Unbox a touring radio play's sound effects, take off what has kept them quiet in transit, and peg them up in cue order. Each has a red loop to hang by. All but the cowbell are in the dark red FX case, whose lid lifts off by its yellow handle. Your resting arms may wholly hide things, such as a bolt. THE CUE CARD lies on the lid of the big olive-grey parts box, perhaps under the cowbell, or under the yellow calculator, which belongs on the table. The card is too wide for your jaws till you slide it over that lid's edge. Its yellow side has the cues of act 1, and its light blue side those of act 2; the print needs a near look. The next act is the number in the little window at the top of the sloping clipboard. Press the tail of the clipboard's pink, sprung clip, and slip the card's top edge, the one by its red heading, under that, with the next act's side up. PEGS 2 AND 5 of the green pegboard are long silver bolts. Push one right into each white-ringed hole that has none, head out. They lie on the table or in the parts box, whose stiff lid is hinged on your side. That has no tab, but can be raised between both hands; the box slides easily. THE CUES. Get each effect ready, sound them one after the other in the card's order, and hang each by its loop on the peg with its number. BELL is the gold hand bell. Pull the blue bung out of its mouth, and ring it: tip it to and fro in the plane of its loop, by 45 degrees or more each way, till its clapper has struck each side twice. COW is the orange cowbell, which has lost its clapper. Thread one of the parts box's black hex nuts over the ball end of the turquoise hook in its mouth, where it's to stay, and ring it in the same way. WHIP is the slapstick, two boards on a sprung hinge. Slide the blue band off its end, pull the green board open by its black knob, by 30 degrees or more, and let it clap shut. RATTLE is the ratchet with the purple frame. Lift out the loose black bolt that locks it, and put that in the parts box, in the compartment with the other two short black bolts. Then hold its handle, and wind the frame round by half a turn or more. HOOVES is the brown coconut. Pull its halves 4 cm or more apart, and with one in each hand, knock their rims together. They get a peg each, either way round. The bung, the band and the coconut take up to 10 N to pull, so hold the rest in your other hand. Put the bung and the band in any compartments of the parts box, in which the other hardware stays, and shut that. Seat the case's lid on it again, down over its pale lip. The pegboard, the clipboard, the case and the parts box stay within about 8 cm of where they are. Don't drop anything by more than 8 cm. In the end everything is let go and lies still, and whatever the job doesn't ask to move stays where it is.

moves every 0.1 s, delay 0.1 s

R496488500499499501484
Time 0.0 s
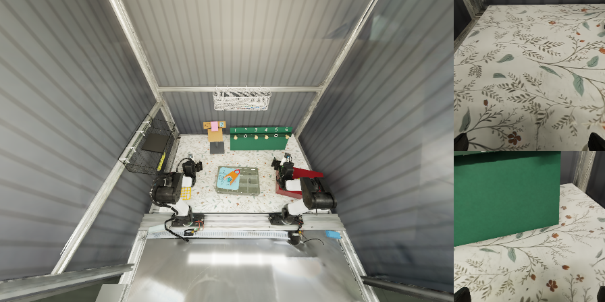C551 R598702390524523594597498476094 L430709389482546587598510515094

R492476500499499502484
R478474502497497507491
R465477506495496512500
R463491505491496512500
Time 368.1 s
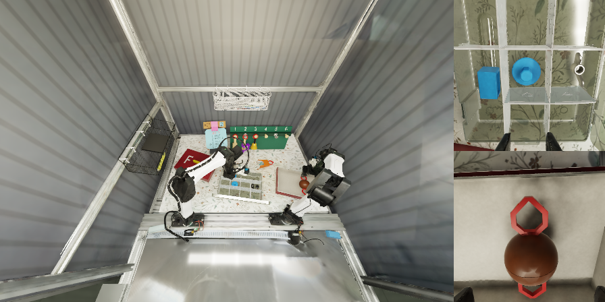C551 R633700345503600506597498478090 L504689346514599494485497401027

R497500498
R498499500
hold
hold
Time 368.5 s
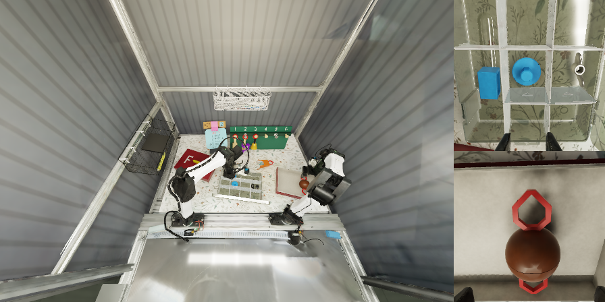C551 R632700344501600504598500479090 L504689346514599495485497401027

hold
hold
hold
R500512500501500499500
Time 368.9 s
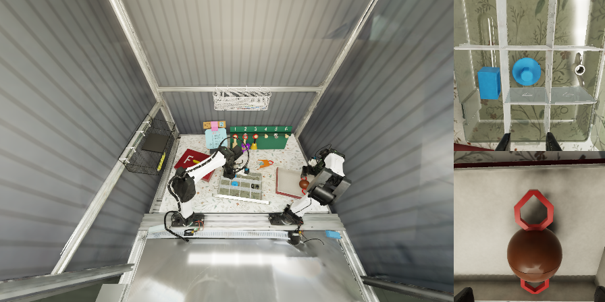C551 R632700345500600504598501479090 L504689346514599495485497401027

R500523499
R500532498
R500533498
R502526502502500497500
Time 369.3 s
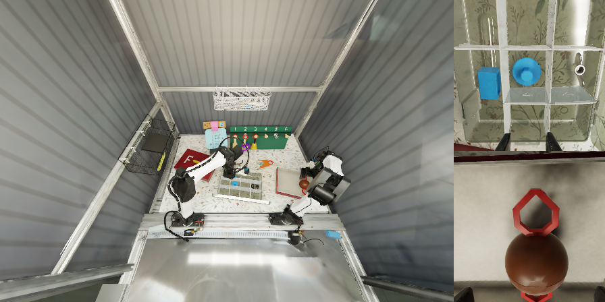C551 R631706343499600503598501478090 L504689346514599495485497401027

R503523503502500497500
R503520503
R502519502
R501516501
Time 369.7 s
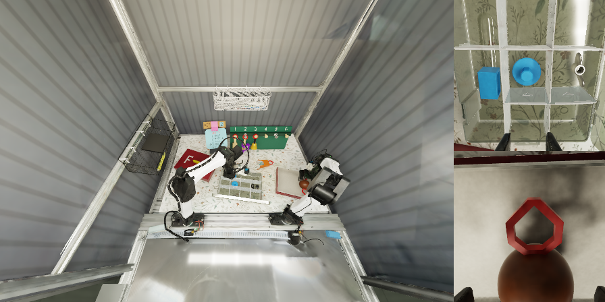C551 R631712344501600505598500478090 L504689346514599495485497401027

R500514500
R500514499
R499515499
R498516498
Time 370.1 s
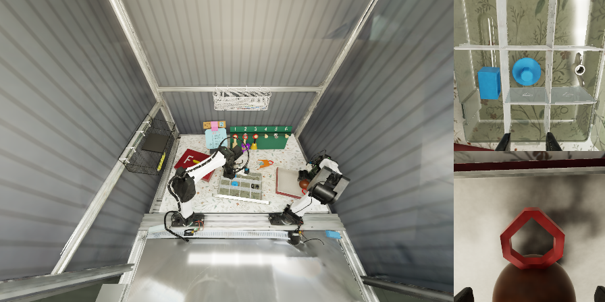C551 R632715344501600505598500478090 L504689346514599495485497401027

R498514498
R499511498
R499508499
R498507498
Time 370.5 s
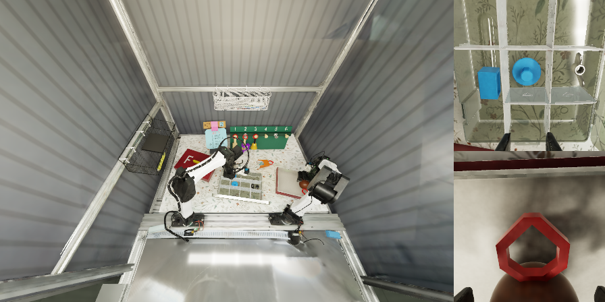C551 R632717345501600505598500478090 L504689346514599495485497401027

R498507497
R497506497
R498505498
R500502499499500499460
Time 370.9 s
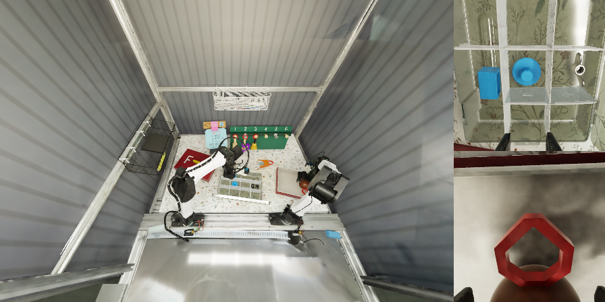C551 R631718344501600505598500478090 L504689346514599495485497401027

R501501499500500499460
R500501499499500500460
R500500499500500500460
R500500499500500500460
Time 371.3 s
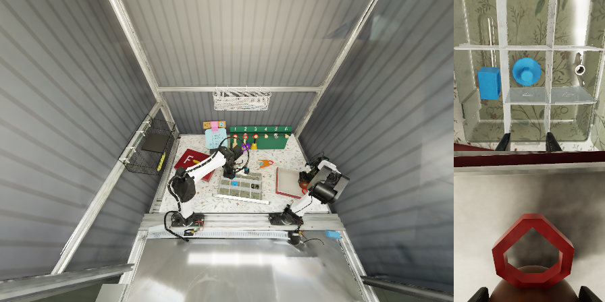C551 R632718344501600505598500478067 L504689346514599495485497401027

R500501499499500500460
hold
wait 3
R499486500 L506496500500494495535
R499471500 L511492501500488490535
